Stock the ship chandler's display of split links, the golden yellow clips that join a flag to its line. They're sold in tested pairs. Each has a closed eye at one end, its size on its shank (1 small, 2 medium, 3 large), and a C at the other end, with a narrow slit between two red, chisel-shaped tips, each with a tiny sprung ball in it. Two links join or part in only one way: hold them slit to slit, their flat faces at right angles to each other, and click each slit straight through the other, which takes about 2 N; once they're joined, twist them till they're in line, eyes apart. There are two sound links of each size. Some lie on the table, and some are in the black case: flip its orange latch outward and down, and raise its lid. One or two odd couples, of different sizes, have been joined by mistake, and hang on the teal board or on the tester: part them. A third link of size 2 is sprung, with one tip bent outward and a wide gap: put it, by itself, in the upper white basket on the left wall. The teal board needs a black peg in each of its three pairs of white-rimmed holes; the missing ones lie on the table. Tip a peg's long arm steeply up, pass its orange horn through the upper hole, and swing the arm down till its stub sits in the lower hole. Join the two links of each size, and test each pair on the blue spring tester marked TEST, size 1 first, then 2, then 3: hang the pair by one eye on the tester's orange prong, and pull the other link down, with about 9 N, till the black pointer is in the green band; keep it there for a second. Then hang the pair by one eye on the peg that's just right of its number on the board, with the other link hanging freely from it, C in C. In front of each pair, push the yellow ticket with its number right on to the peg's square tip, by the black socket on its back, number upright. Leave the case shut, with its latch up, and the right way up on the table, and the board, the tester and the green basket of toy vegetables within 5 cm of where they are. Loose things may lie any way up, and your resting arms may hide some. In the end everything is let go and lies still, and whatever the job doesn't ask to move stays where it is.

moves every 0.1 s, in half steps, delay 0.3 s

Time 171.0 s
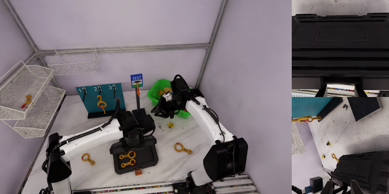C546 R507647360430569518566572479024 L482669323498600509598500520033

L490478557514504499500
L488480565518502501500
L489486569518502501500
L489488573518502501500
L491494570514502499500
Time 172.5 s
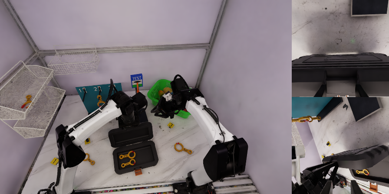C546 R507647360430569518566572479024 L476664349496598518598501518035

L509506513
L510504505
L512504501
L512502497
L512502497
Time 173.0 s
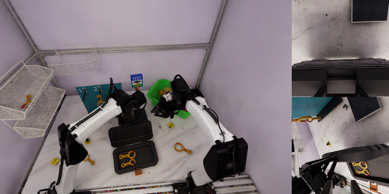C546 R507647360430569518566572479024 L475665353495598519598501518035

L512502497
L512502497
L512502497
L512502497
L510502499
L510502499
L506502498
L506502498
L506502498
L506502498
L504502498
L504502498
L504502498
L504502498
L504502498
L504502498
L504502498498500500486
L504502498498500500486
L500500502502498500492
L492494505506498504500
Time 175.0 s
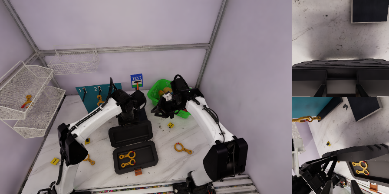C546 R507647360430569518566572479024 L475665353496598518598501518033

L492490505506498504500
L492490505506498504500
L492466497510504503500
L495444490512508501500
L500436464516514497500
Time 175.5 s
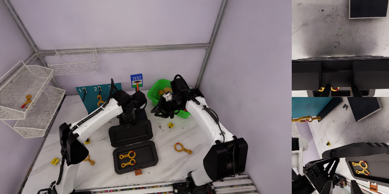C546 R507647360430569518566572479024 L477667352498599515598499518022

L504434438520518493500
L499442424522520493500
L503460424524514494500
L508482432524508494500
L510500443522502495500
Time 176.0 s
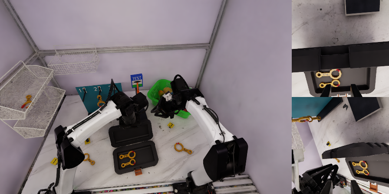C546 R507647360430569518566572479024 L478662345499598520599499511022

L512516447520494497500
L513522451522488497500
L511528449522484497500
L512530447522482499500
L509530449522480499500
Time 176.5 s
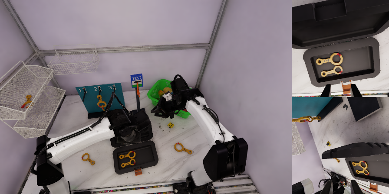C546 R507647360430569518566572479024 L480664328500596529600499503022

L509526454520480497500
L502516472516482497500
L499514480516484499500
L497512484514486501500
L495518482514488503500
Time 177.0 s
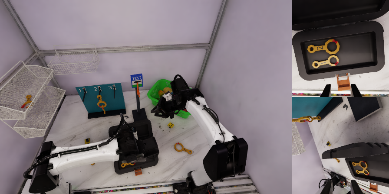C546 R507647360430569518566572479024 L484673314497593537600500508022

L495520482510492505500
L493520489510492507500
L492518493508492507500
L490516495507494509500
L490516493507496509500
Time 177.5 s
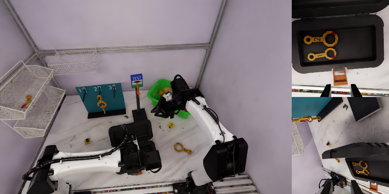C546 R507647360430569518566572479024 L486675309497591541599497514022

L490516493507496509500
L488516493507496509500
L488512499507496509500
L486508505505498508500
L486506507505498508500
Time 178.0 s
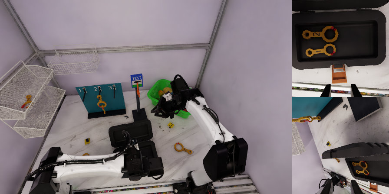C546 R507647360430569518566572479024 L487678306496590543599497516022

L485504509505500508500
L485504509505500508500
L486506507505500508500
L488504507503500508500
L490502505502500506500
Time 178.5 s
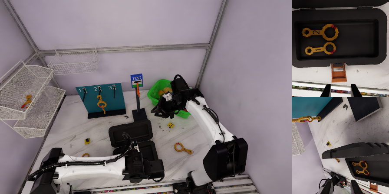C546 R507647360430569518566572479024 L487679305495590544598497517022

L492502503
L492500501
L494500500
L496500500
hold
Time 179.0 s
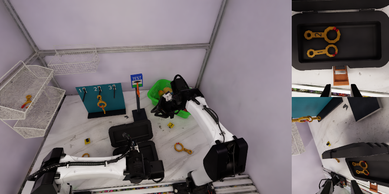C546 R507647360430569518566572479024 L486679306493589545598499517022

hold
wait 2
L493504508493512508500
L485510517487524513500
L479514521481534517500
L481516521475540516500
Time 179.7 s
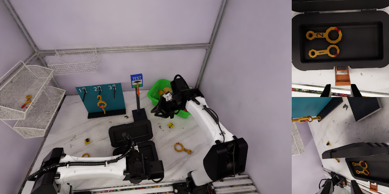C546 R507647360430569518566572479024 L486679306492589545599500517022

L489508513473546510500
L495502510472550504500
L495500508472552500500
L497500510472554498500
L499502510472554498500
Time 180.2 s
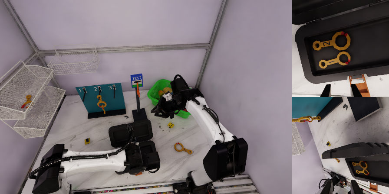C546 R507647360430569518566572479024 L479684311486591538599517497022

L501502510474556496500
L503502510476556492500
L501500510477556490500
L503498512479556487500
L505498514481558485500
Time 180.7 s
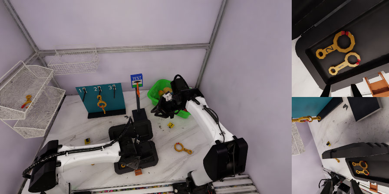C546 R507647360430569518566572479024 L474686314488596527592521466022

L507500514481558483500
L509500515483560481500
L511498517485560479500
L511498517487560477500
L513496517490560475500
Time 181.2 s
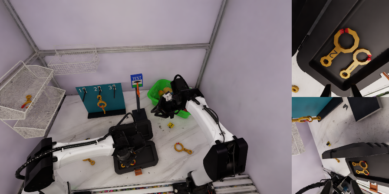C546 R507647360430569518566572479024 L468689318492598516576516437022

L513496519492560473500
L515494517494558472500
L517492517498552472500
L521488515500546472500
L523488516502542472500
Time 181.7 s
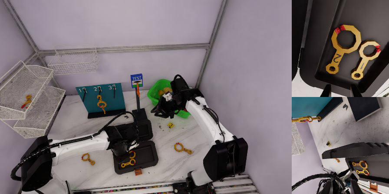C546 R507647360430569518566572479024 L463693321499600507553507415022

L523486518502540472500
L521488517502538472500
L523486516504532474500
L527482512504522476500
L530478508505514478500
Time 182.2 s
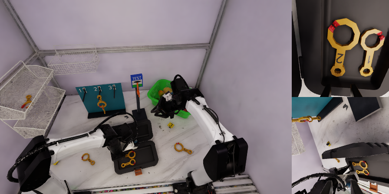C546 R507647360430569518566572479024 L460695323505600503530501405022

L530478508505508478500
L527478510503504480500
L528478508503502480500
L524482508503500484500
L520486507503500488500
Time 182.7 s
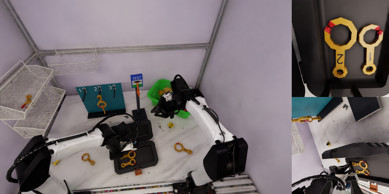C546 R507647360430569518566572479024 L460695324509600502520500402022

L512492505502500494500
L506498504
L502498504
hold
hold
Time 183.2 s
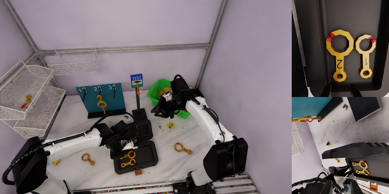C546 R507647360430569518566572479024 L463693325516599503519500402022

L510514503500500498500
L518528503
L520536501500502498500
L514546497
L507550492
L505546490496502504500
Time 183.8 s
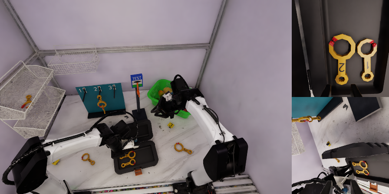C546 R507647360430569518566572479024 L465693326519598505519501402022

L503540488
L503538488
L501538486494502504500
L501540486494502504500
L499540486494502504500
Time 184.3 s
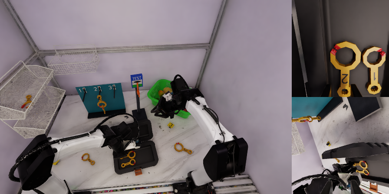C546 R507647360430569518566572479024 L466698327519598505519502402022

L497536486496502506500
L497530486496502506500
L497524486496502506500
L495524486496502506500
L495524484494502506500
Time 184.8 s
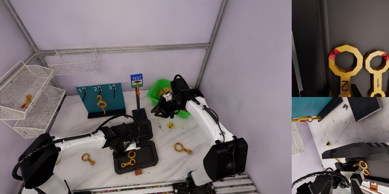C546 R507647360430569518566572479024 L467701328520598505519501402022

L495524484494502506500
L495520486496502506500
L497512492
L498504496
hold
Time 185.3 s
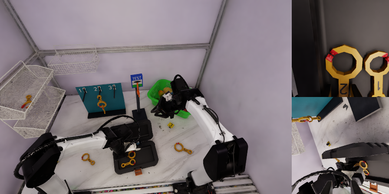C546 R507647360430569518566572479024 L467703327519598504518500402022

hold
L500500500500498500477
L500500500500498500477
L498500500498498500488
L498500500498500500488
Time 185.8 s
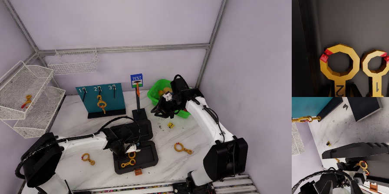C546 R507647360430569518566572479024 L466704326518598503517500402017

L498500500498500500488
L496468500
L492434501500500502490
L470406502506502502490
L452386505514506503490
L418382503524512506490
L390392503527514514490
L383416506521514511490
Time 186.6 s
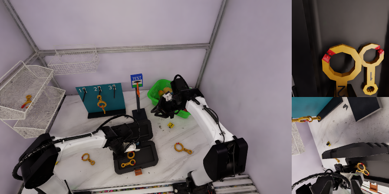C546 R507647360430569518566572479024 L465698325517599502517499402012

L387440509513512509490
L395460509506512506490
L403470512496512500490
L411472516491510489490
L417474519487510481490
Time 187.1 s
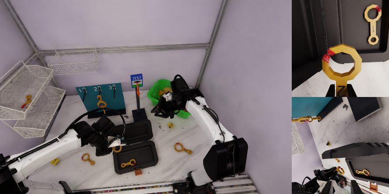C546 R507647360430569518566572479024 L447680327516598514514512402012

L451472511491514481490
L459466515491516477490
L457466519490516473490
L436466528486508471490
L455472515491510477490
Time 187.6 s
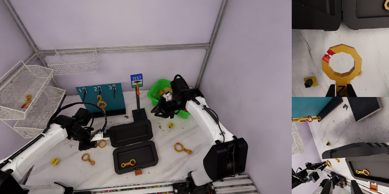C546 R507647360430569518566572479024 L429678331520598508517504402012

L461478513491512479490
L457484515491512479490
L444486526491508479490
L444504536497504490490
L455516537500506498490
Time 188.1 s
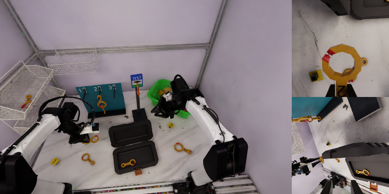C546 R507647360430569518566572479024 L417676337531595500517495402012

L459526543504504504490
L450534555507502509490
L442538562511498515490
L438540564513498517490
L453524549511500515490
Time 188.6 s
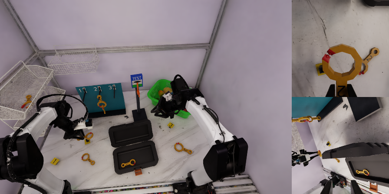C546 R507647360430569518566572479024 L407682344534594496518489402012

L449524551511498515490
L446528557511498517490
L438538562511496519490
L449528549509498515490
L453526543509498513490
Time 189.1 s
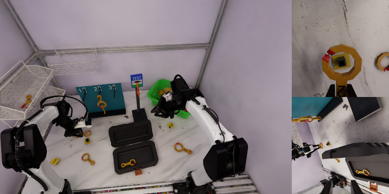C546 R507647360430569518566572479024 L399691353527596499521493402012

L459522539509498513490
L461524540507498512490
L464524534507500511490
L468516530507500509490
L472510524508500507490
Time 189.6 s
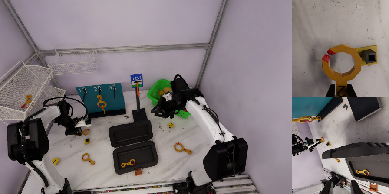C546 R507647360430569518566572479024 L392699360521598502523497403012

L479510519506500506490
L483510513
L483512509
L486514505
L488518501
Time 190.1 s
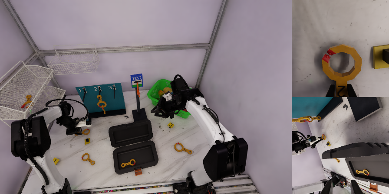C546 R507647360430569518566572479024 L389704364518598504524500403012

L488516497
L488510495
L488504495
L490502495
L490502493
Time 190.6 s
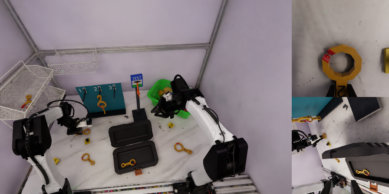C546 R507647360430569518566572479024 L389706365517598506524501403012

L490502493
L490500493
L494500496
L498500496
hold
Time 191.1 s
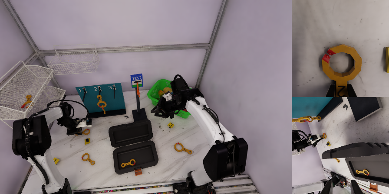C546 R507647360430569518566572479024 L388707365516599506524502403012

hold
hold
hold
hold
hold
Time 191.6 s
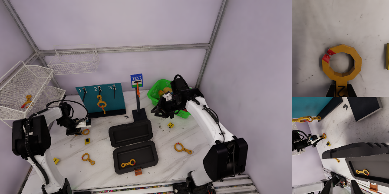C546 R507647360430569518566572479024 L387707365516599505524502403012

hold
hold
L500500502500500500514
L500500502500500500510
L500500502500500500508
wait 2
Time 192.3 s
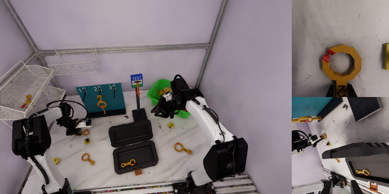C546 R507647360430569518566572479024 L387707364516599505524501403018

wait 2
L506468500
L514438499504502498500
L535426486507502492500
L552420471511502487500
L562430466513502483500
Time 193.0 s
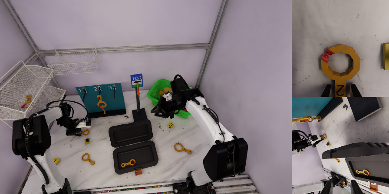C546 R507647360430569518566572479024 L387706364516599503524499403022

L575446453511502479500
L581458449510500475500
L586462447510500473500
L589456454514500471500
L589454458516498471500
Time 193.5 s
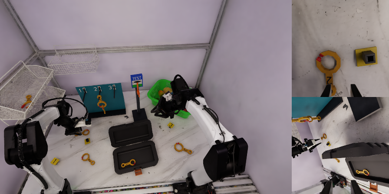C546 R507647360430569518566572479024 L395696359522597507522503402022

L589456458516498471500
L589456460516498469500
L589456460516498469500
L587458462516498469500
L589460460516498471500
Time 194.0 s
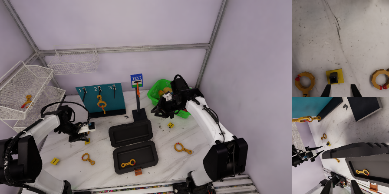C546 R507647360430569518566572479024 L409690347534593511521504402022

L589462460514498473500
L587466462512496475500
L587480464507494484500
L586494466502490496500
L584504467498488504500
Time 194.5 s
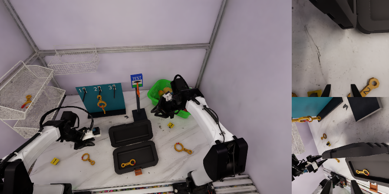C546 R507647360430569518566572479024 L425685337546587515520507402022

L574512473495484514500
L568516478497478518500
L568520478497478522500
L565524480496476524500
L567524484496474524500
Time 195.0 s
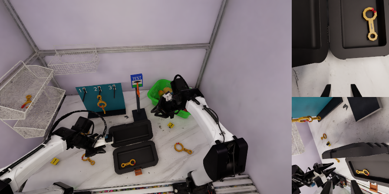C546 R507647360430569518566572479024 L442685326545589511517504401022

L567512492501474520500
L554498508505476510500
L546496509505478508500
L540496505504482506500
L542498499504486506500
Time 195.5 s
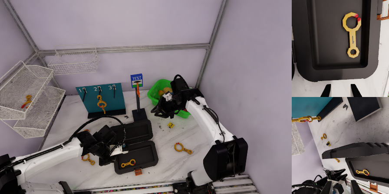C546 R507647360430569518566572479024 L455691317527596504520499402022

L536498496504490504500
L530496498504490504500
L526496502504490502500
L526494502504492500500
L524494502504492500500
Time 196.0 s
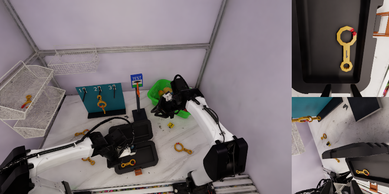C546 R507647360430569518566572479024 L462693315519598504526499404022

L524494502504494500500
L524494502504494500500
L520494503
L514492505504496498500
L512492507504496496500
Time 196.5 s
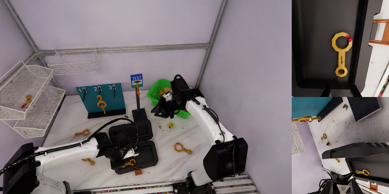C546 R507647360430569518566572479024 L465693314515599503529499404022

L512490507504498496500
L512492507504498496500
L512492507504498494500
L510492507504498496500
L510494505504500496500
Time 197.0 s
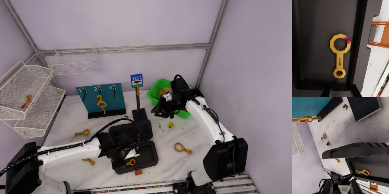C546 R507647360430569518566572479024 L466694313514599503530499405022

L508494505
L508496505
L504496504
L502496502
hold
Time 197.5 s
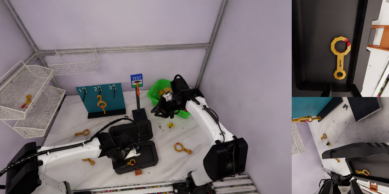C546 R507647360430569518566572479024 L467693314514599504530500405022

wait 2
L508514503
L512528505502504498500
L514536505
L508548501500506502500
L500552496498506504500
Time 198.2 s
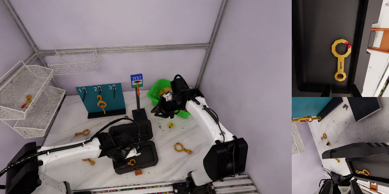C546 R507647360430569518566572479024 L468693314516599505530500405022

L496550494496506506500
L496540494498506506500
L494538494498504506500
L491540491498504506500
L489542489496504506500
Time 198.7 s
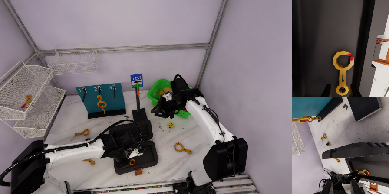C546 R507647360430569518566572479024 L471697316519598507529501404022

L487544489496504506500
L489536491496504506500
L489530491496504506500
L489526491496502506500
L489524491496502506500
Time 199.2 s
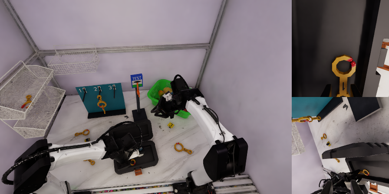C546 R507647360430569518566572479024 L471700316519598507529502404022

L487524489495502508500
L487522489495502508500
L490514493496502504500
L496506496
hold
